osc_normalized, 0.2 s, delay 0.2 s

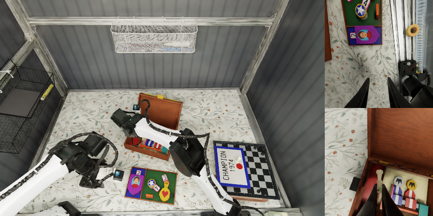R 406 64 77, 58 -6 -81, -6 -100 3, 13. L 127 181 133, -4 -20 -98, -99 17 1, 40. Camera -122 -49 882, 63 -1 -77, -2 -100 0

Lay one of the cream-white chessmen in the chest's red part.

[0.001, -0.003, -0.004, -0.002, 0.008, -0.002, 0.81, 0.000, 0.000, 0.000, 0.000, 0.000, 0.000, 0.19]
